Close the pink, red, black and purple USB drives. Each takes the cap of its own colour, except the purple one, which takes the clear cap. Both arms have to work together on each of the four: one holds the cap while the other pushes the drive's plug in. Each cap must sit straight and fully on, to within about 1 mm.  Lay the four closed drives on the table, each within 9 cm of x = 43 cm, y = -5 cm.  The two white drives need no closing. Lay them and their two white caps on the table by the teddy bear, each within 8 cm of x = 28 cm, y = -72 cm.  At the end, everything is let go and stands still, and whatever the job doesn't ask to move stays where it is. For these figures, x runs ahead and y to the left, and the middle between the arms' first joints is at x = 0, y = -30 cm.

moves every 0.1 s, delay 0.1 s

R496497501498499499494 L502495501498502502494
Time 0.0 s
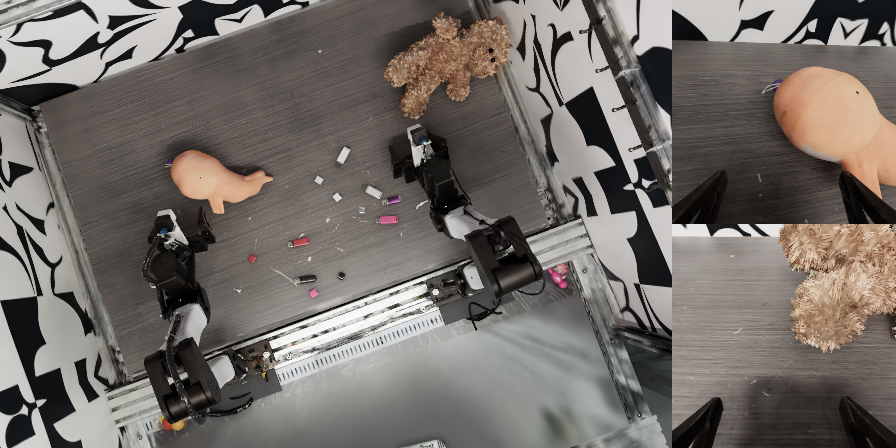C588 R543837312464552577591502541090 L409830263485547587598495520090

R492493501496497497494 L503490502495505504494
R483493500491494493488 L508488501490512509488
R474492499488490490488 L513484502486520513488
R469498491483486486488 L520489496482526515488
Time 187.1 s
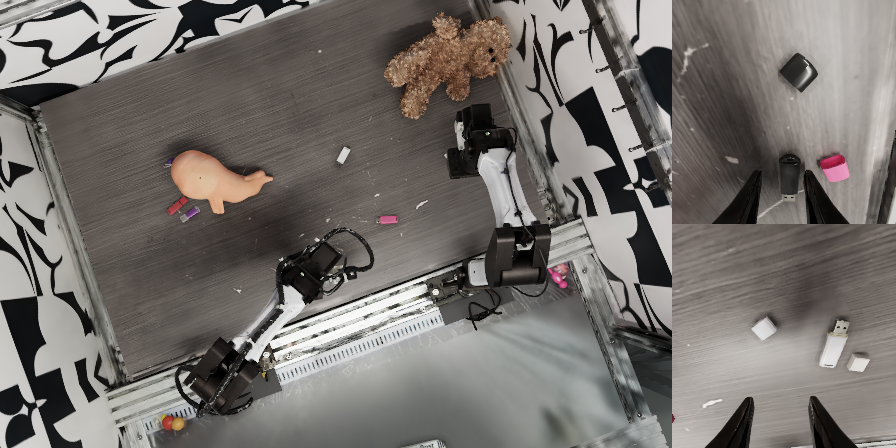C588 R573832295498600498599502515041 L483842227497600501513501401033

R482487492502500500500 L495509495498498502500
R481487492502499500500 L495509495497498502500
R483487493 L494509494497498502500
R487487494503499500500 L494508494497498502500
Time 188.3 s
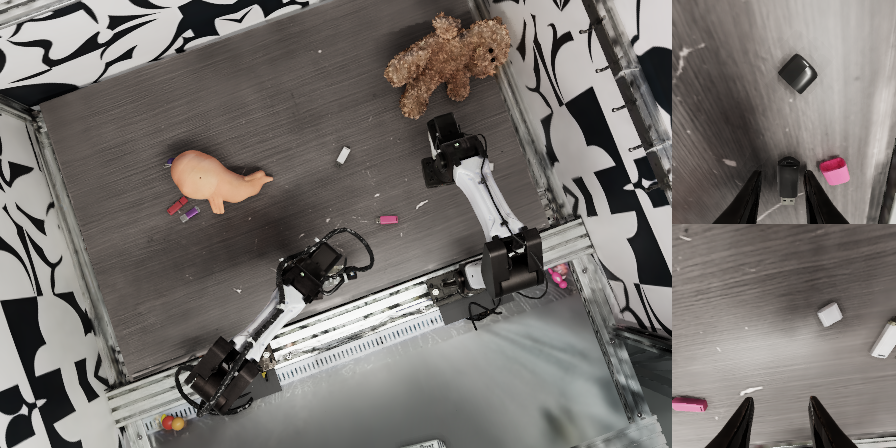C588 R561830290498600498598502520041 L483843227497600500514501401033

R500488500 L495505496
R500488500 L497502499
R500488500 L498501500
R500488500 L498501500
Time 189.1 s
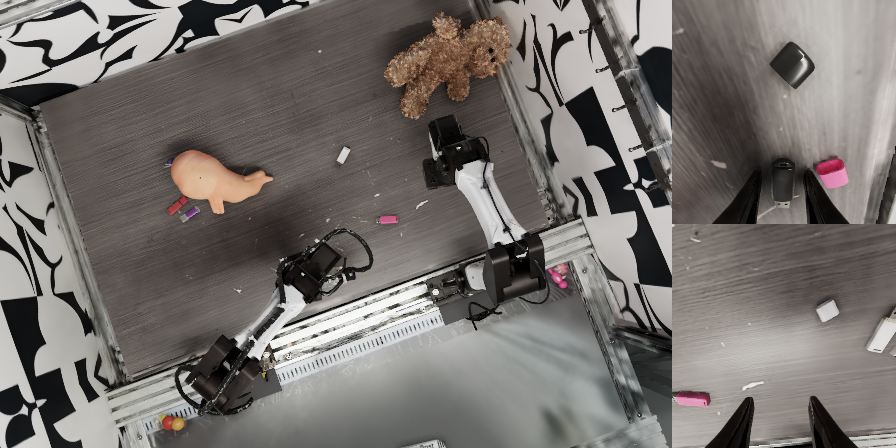C588 R561828290498600500598502520041 L482844226496600499515499401033

R499498502 L498501500
R499498503 L498501500
R499498503 L498501500
R499498503 L498501500
R499498503 L498501500
R499498503 L498501500
R499498503 L498501500
R499498503 L498501500
R499498503 L498501500
L498501500
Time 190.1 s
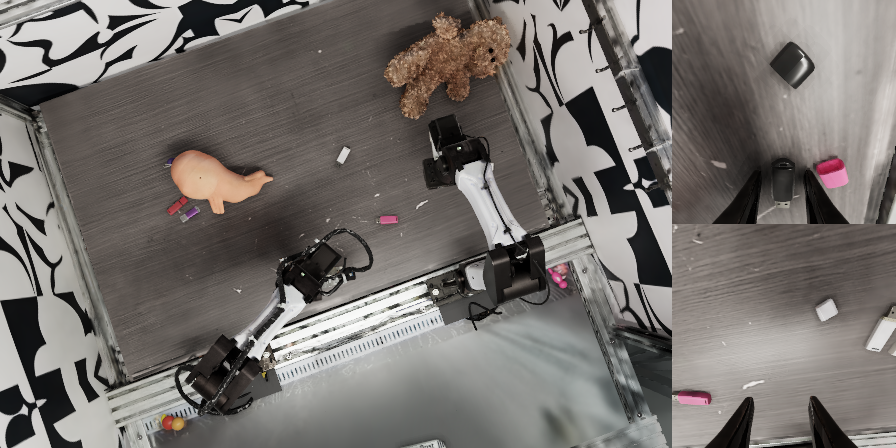C588 R561827290498600500598502520041 L482844226496600499515499401033

L498501500
L498501500
L499501499
L499501499500500501494
L499501499500500501494
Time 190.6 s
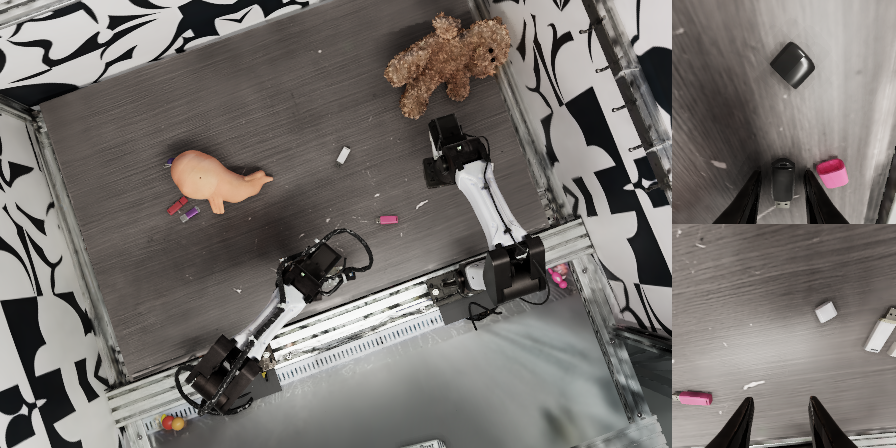C588 R561827290498600500598502520041 L482844226496600499515500401032

L498501499500500501488
L498501499500500501488
L498501499499500501488
L498501499499500501489
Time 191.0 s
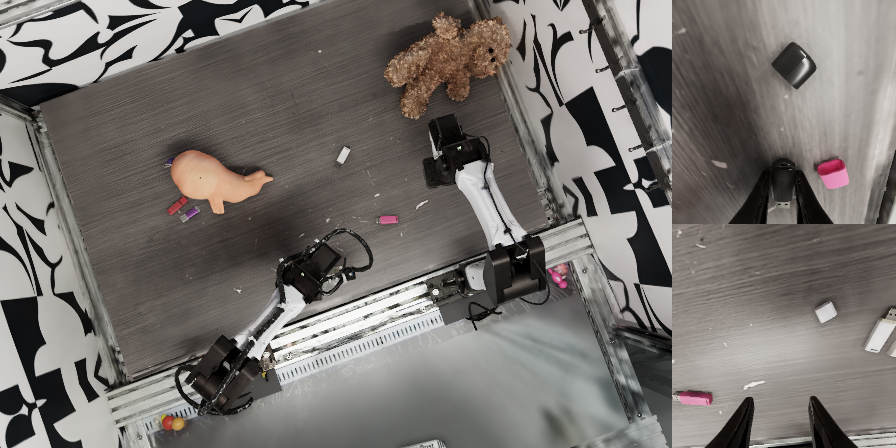C588 R561827290498600501598502520041 L482844226496600499515500401018

L498501500500500501490
L499501499500500501491
L499501499500500501494
L498501500499500501504
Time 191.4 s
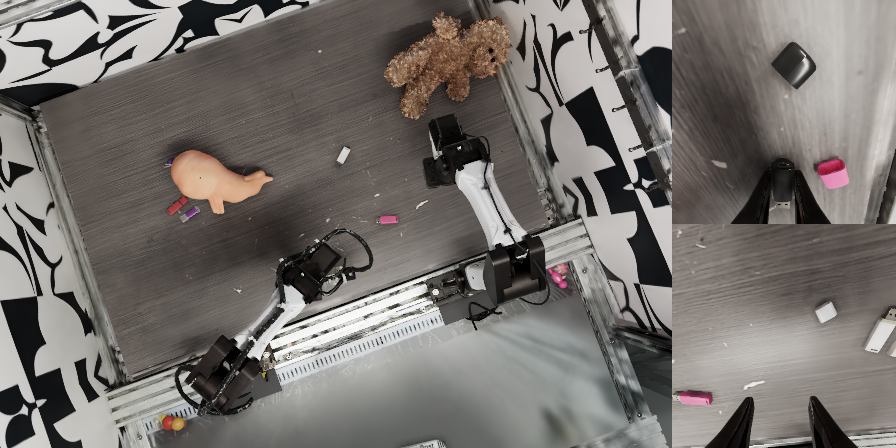C588 R561827290498600501598502520041 L482844226496600499515500401017

L498490500
L498479500
L503469505501497496500
L509461514503493491500
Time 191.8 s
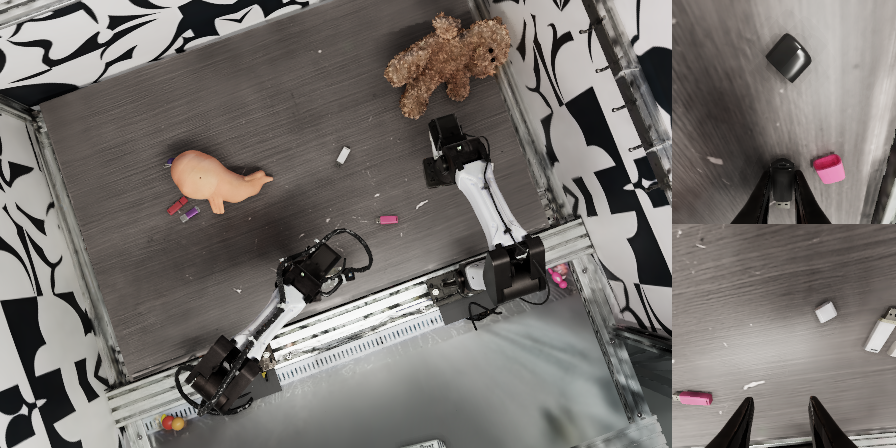C588 R561827290498600501598502520041 L481843225495600497515498401017

R489494498500498500500 L517458527507486481500
R479488496500496500500 L521460537508480474500
R459487489500493500500 L522462543509477468500
R447491482499492499500 L525462549511477465500
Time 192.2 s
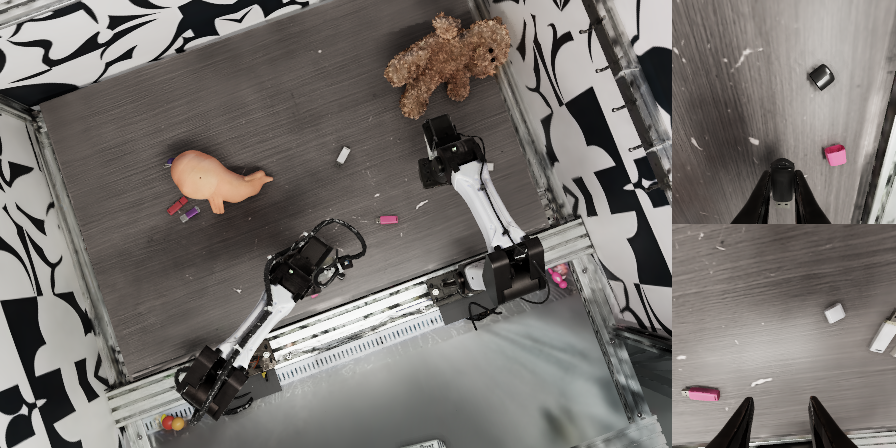C588 R556825290497600501597503524041 L483835231508600502530499405017

R442499473498492499500 L525457553513478462500
R444503469498493498500 L523454554514480461500
R449505465499495499500 L516450554515482460500
R450505463499495499500 L511444554517484459500
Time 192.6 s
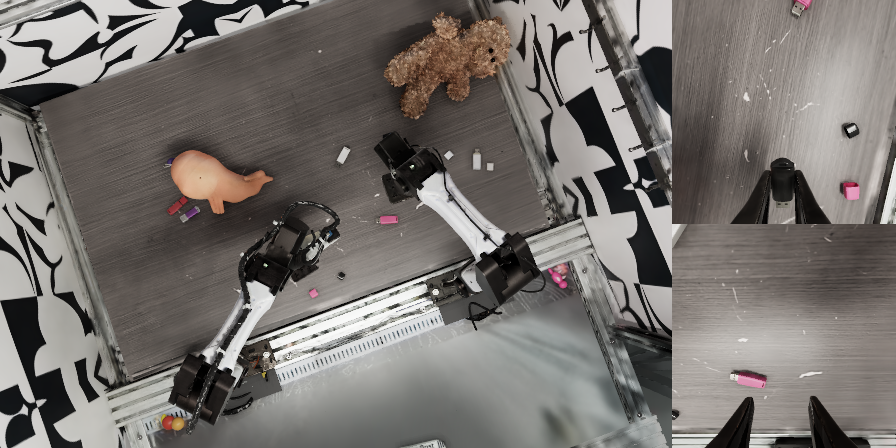C588 R536823280497600500592503538041 L485828245536592518553495415017

R453506459500495499500 L504435553520486458500
R454507458501495500500 L499427551523488458500
R458509454501496500500 L492418545526492459500
R460510452501496501500 L486412539529495460500
